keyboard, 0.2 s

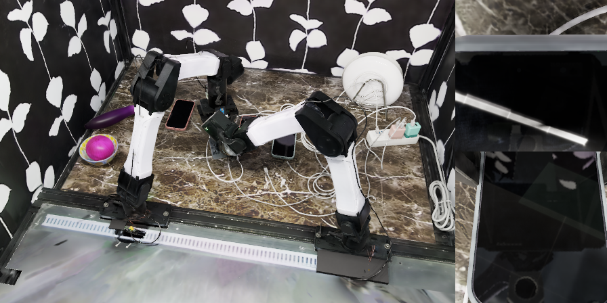R -21 958 909, -18 71 68, 97 0 26, 33. L -39 952 1001, -1 100 -1, 96 1 26, 75. Camera 1025, -1 74 68, 100 1 0

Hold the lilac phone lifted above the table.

L> x40
